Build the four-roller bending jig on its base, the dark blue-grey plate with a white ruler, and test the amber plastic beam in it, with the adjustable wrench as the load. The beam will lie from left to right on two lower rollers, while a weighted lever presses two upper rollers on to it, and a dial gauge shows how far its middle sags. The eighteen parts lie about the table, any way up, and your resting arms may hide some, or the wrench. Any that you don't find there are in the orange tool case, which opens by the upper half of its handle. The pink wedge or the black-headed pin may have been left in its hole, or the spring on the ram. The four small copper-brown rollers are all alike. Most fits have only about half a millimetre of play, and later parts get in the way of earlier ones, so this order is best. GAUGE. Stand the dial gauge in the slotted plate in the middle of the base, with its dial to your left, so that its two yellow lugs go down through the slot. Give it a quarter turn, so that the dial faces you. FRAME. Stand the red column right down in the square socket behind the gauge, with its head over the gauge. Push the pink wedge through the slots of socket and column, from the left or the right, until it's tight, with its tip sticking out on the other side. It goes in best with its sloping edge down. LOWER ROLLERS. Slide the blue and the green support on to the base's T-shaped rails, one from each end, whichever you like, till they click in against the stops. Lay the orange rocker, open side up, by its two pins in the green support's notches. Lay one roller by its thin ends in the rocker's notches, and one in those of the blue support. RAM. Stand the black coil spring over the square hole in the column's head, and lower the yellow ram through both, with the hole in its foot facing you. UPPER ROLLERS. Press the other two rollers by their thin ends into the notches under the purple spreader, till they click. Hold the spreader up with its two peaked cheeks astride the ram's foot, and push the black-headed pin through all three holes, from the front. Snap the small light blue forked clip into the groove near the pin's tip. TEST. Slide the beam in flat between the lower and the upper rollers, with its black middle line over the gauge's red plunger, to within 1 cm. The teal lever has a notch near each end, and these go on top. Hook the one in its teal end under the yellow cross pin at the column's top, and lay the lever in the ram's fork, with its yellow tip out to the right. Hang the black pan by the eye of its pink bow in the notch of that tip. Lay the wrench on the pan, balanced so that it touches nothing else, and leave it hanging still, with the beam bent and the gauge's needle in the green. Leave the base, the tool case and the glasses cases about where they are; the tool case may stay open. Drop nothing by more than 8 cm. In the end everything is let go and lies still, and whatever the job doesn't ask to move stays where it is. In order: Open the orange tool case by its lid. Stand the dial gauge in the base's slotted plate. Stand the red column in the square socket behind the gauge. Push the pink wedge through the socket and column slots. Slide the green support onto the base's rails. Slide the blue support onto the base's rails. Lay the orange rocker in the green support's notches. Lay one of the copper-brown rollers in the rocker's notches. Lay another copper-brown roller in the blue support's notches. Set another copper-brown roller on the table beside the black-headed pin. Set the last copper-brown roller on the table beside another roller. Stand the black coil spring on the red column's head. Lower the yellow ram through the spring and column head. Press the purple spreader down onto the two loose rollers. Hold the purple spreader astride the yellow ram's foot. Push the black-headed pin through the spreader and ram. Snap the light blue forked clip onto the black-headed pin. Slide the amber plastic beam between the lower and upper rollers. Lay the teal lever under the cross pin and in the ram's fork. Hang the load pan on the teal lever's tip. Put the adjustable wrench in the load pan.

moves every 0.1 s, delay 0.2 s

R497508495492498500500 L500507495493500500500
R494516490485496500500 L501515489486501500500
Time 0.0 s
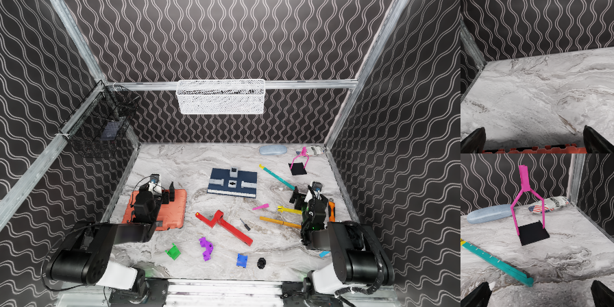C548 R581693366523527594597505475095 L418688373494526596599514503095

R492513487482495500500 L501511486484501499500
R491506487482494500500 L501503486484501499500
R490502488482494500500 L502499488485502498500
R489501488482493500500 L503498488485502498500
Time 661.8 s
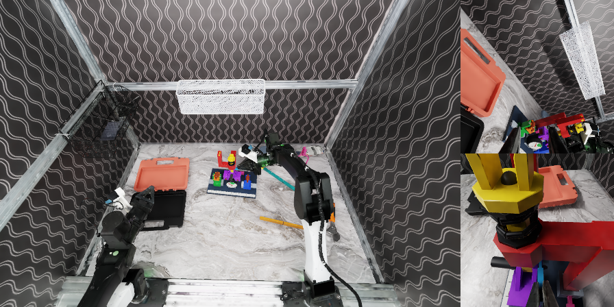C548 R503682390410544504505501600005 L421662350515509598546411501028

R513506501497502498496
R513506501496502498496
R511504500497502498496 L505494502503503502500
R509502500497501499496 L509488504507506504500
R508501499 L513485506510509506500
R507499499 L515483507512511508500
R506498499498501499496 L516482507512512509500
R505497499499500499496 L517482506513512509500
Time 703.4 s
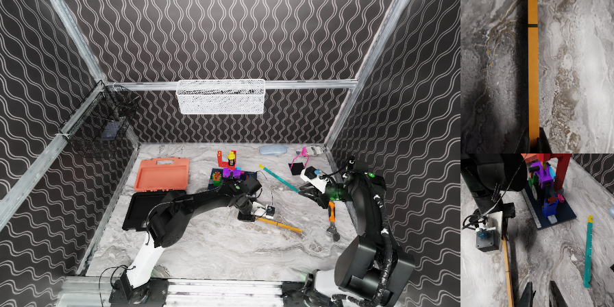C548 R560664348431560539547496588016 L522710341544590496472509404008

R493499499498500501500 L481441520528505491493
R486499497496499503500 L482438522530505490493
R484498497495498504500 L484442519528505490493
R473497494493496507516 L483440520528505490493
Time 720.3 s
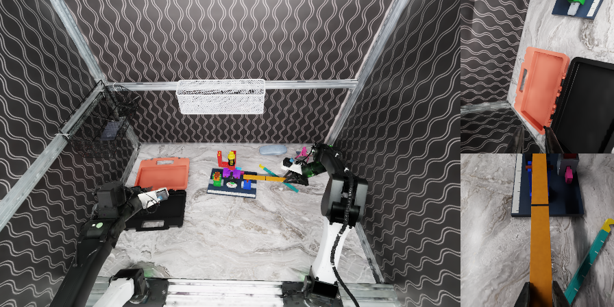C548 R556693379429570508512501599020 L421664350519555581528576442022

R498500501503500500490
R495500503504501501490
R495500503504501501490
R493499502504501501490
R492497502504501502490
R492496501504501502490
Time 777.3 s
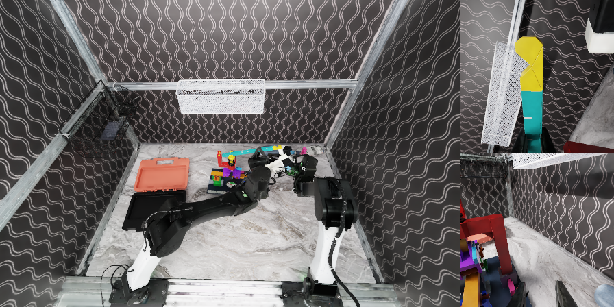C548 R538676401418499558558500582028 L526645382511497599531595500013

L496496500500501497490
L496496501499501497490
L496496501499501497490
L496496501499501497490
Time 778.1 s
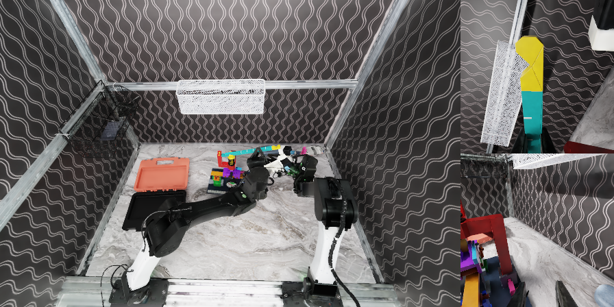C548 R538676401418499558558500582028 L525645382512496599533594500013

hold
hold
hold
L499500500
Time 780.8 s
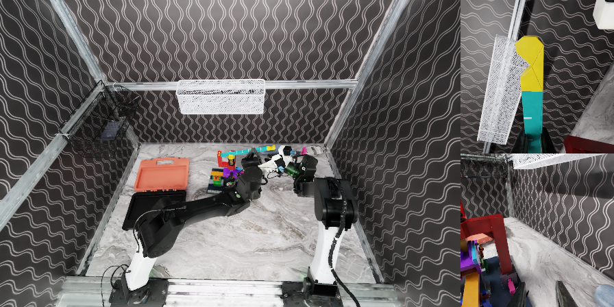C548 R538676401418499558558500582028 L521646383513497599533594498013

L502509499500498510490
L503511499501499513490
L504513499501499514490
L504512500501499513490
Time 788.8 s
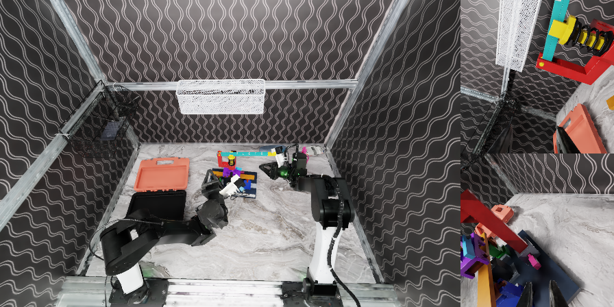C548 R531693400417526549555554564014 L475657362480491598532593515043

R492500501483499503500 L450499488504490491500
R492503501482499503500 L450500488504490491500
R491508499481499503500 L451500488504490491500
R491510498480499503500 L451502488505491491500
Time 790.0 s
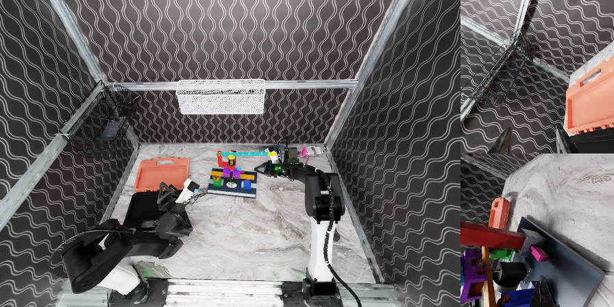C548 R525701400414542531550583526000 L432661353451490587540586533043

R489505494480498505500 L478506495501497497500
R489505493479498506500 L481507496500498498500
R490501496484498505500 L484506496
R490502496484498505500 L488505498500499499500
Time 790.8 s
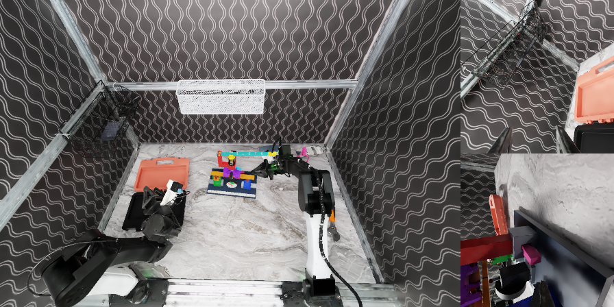C548 R521708401412545517545589498000 L420662350442491581542581539043

R489498500496498504500 L500504501
R490496501498498504500 L500504501
R490497502499498504500 L500504501
R490497502500498503500 L500503501
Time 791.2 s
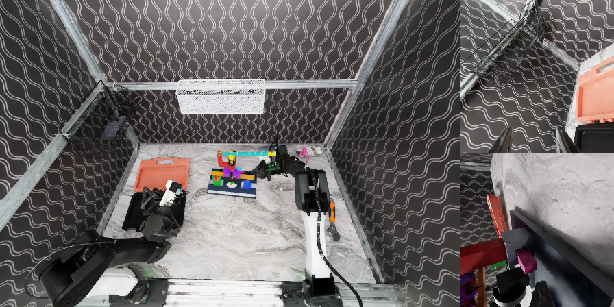C548 R518711401412545514544589493000 L420662350443491582543582539043

R490497501501498503500
R491496501501498503500
R493495502502498503500
R495495502501499503500
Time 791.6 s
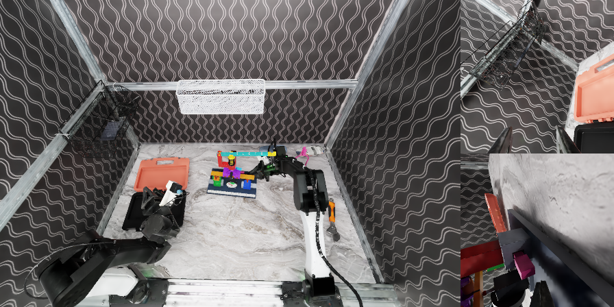C548 R516711400411545512544589492000 L420663350444491582543582538043

R496495502501499503500
R496495502501499503500
R496495501501499503500
R496496501501498503500
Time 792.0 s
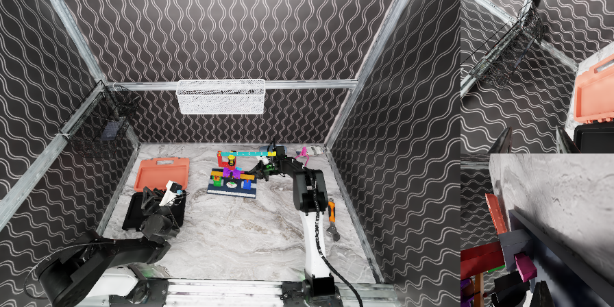C548 R516711400411545513544590492000 L420663350444491582543582538043

R497496501
R498497501
R499498499
R500498499
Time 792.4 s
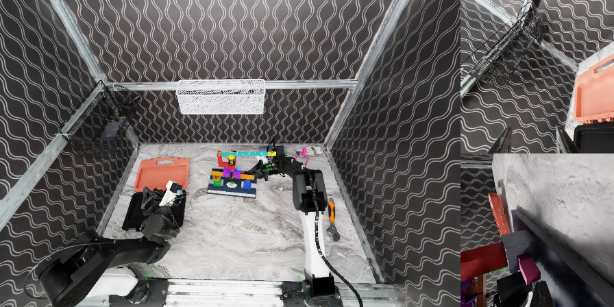C548 R515711401410542512542591493000 L420663350444491582543582538043

hold
hold
R499498500
R498498500501500500500
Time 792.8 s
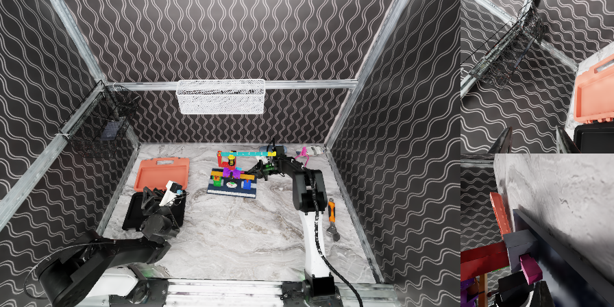C548 R515710401410542512541591493000 L420663350444491582543582538043

R497498500
R497497501
R496497501
R496497501
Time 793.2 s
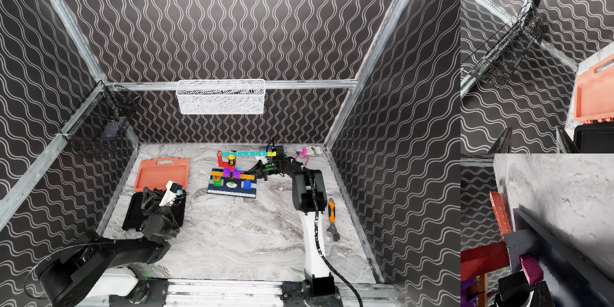C548 R514710400410542511541591494000 L420663350444491582543582538043

R495496501502500500500
R493496500
R492496500502500501500
R491495499
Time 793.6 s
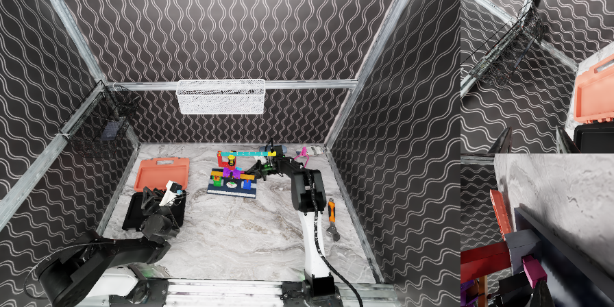C548 R513710400410542511541591495000 L420663350444491582543582538043

R489494498502499502500
R487494497502498502500
R486493496502497502500
R485492496502497502500
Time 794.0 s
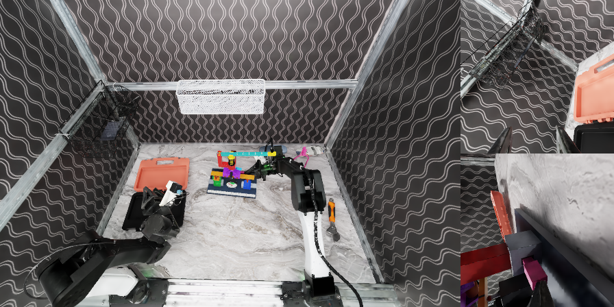C548 R512710401410541511541591494000 L420663350444491582543582538043

R484491495502497502500
R482491495503496503500
R483491495502496503500
R483491495503496503500
R483491495503496503500
R483491495503497503500
R483491495502496503500
R483491495502496503500
R483491495503496502500
R483491495503496502500
R496493497502498501500
R508495499501500499500
R516493498503500499500
R523491498504501498500
R529489498511502496514
R536487497516505493507
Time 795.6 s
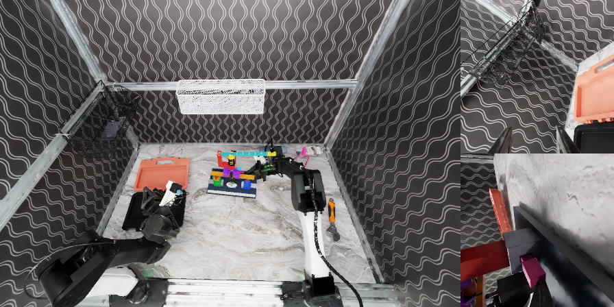C548 R513711400410542510541591496000 L420663350444491582543582538043

R538484495522506489506
R537479500528507486500
R536477506532508484507
R537480509532509483506
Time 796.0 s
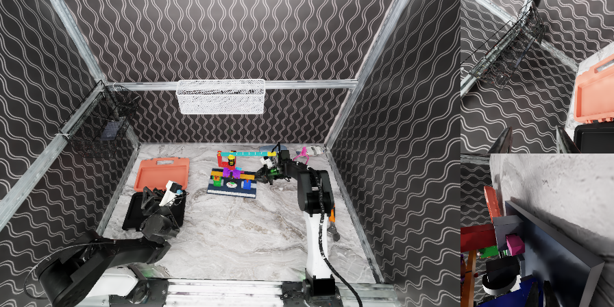C548 R523711395413546517547588503007 L420663350444491582543582538043

R539483511531510483508
R541485512530511482505
R542483514530512482507
R543480515530512482505
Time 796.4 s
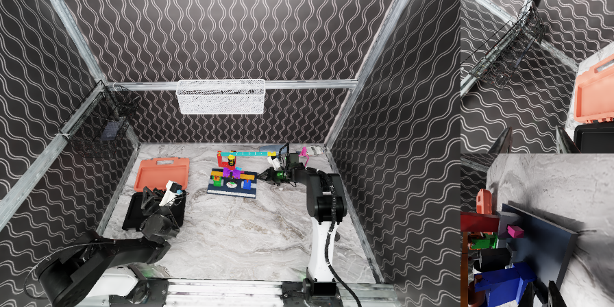C548 R532709393421551534559578519017 L420663350444491582543582538043

R543477517530513481507
R544476518530513481505
R545474518529514481508
R546473519529515481506
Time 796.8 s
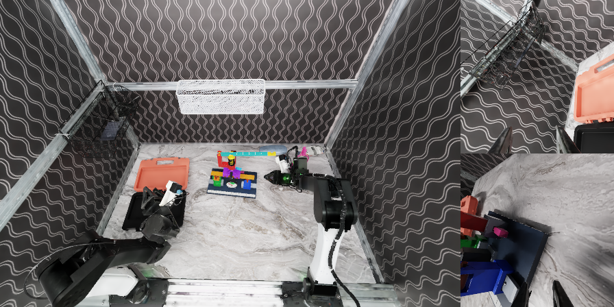C548 R543707395434553553573561530027 L420663350444491582543582538043

R546472519528516481506
R546470519528516481500
R547468518528517481500
R548465518528518481500
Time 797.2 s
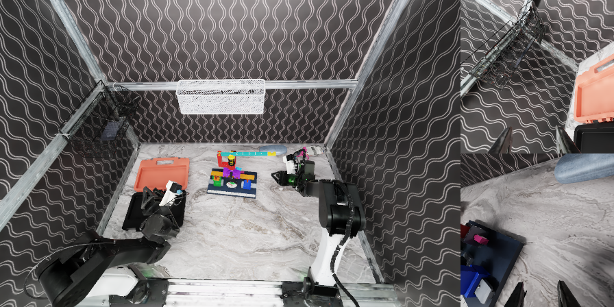C548 R553705397447551568583545532033 L420663350444491582543582538043

R548464517527518481500
R546463517526518482500
R538466513522515486500
R534468511520515488500
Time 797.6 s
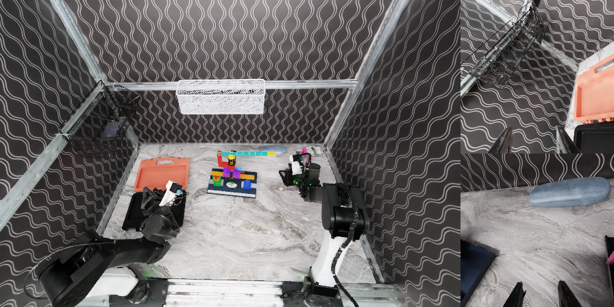C548 R563702400463544582593525529033 L420663350444491582543582538043

R531470510518514490500
R529472508516513490500
R527476506513512492500
R525480504511511493500
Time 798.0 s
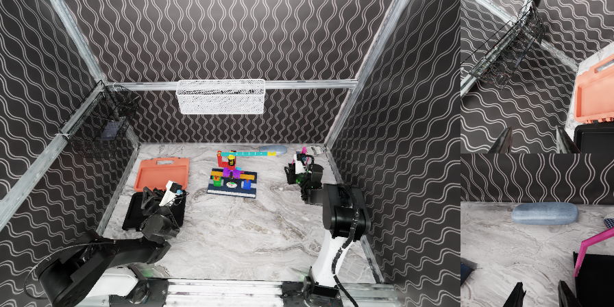C548 R569697403474535590597511523033 L420663350444491582543582538043

R523483504510511494500
R523485504510511494500
R523488503509511495500
R521492502508510496500
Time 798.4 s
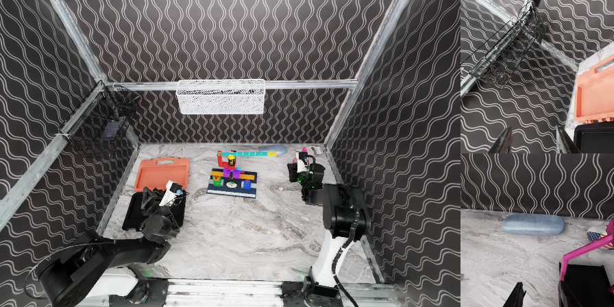C548 R572694405479531593598506520033 L420663350444491582543582538043

R519497501506509497500
R517499500504508498500
R516498499503507498500
R515496498503507498500
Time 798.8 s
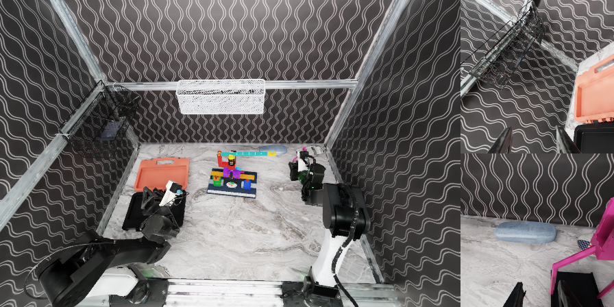C548 R574693406483528595598502517033 L420663350444491582543582538043

R514496498504506499500
R514496498503506499500
R514496498503506499500
R512497498502506499500
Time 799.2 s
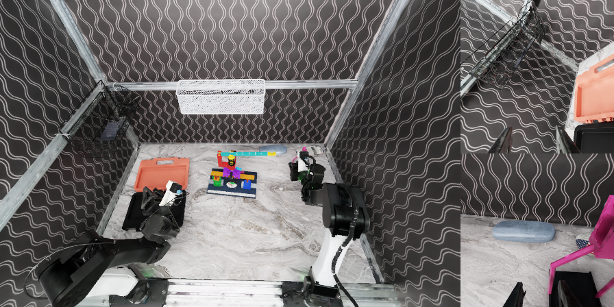C548 R575693406485527595599501516033 L420663350444491582543582538043

R507497499502504500500
R503496500
R501496500
R500498500
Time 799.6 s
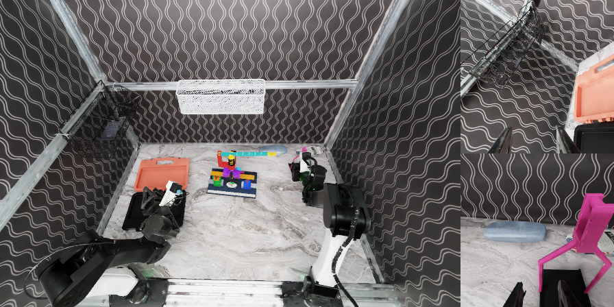C548 R578693405489526596599500512033 L420663350444491582543582538044

hold
hold
hold
R498501502
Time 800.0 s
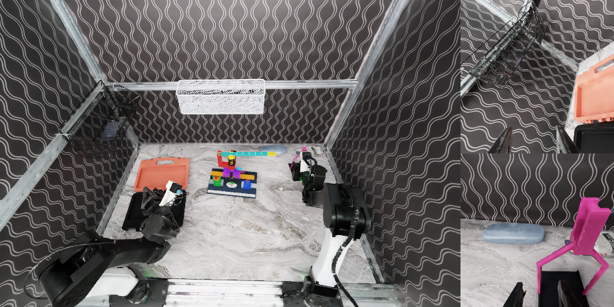C548 R578692405489525596599500511033 L420663350444491582543582538044

R497503504499501500500
R498505506
R499506508498502500500
R498507508
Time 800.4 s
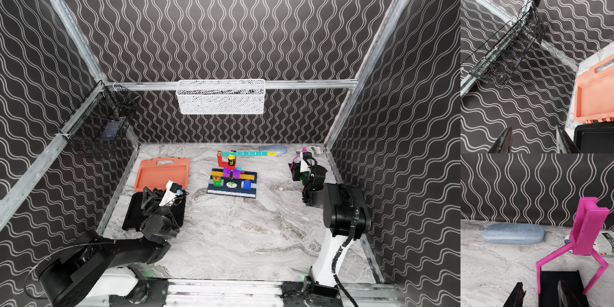C548 R578693405490525596599500510033 L420663350444491582543582538044

R497506511
R495506512
R494505511
R494506510
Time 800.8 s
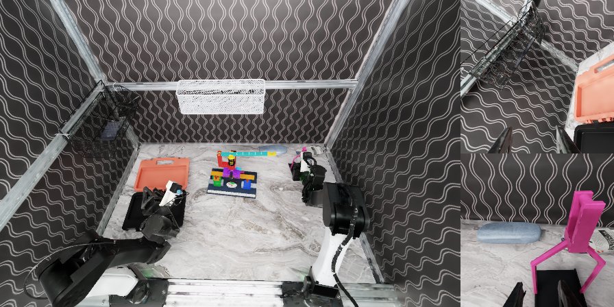C548 R579694407492526596600500508033 L420663350444491582543582538044

R494507510
R494506510
R494507511
R494505512
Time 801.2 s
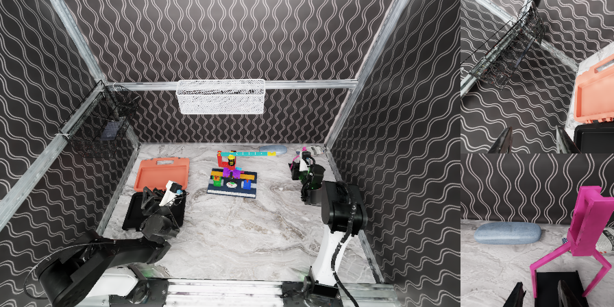C548 R579696408492527596600501508033 L420663350444491582543582538044

R494504511
R494505511
R494505511
R494504511
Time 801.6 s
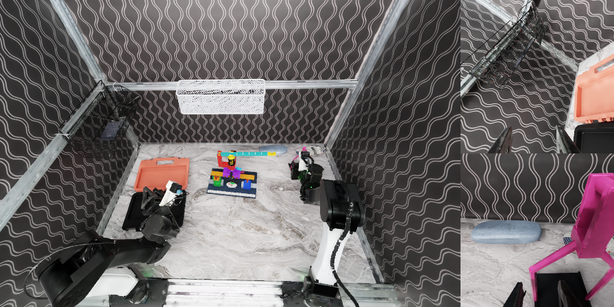C548 R579698410492527596600501508033 L420663350444491582543582538044

R494504511
R494503512
R494502512
R494502511
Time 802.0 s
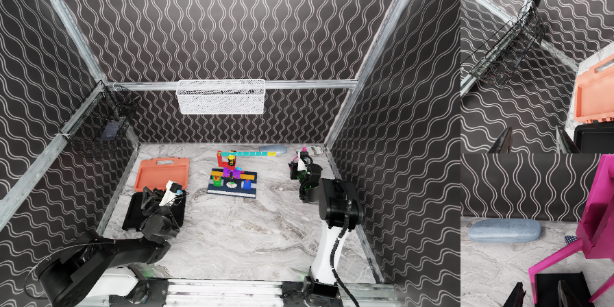C548 R579700412492528596600501508033 L420663350444491582543582538044

R493503511
R494502509
R494501508
R494499507
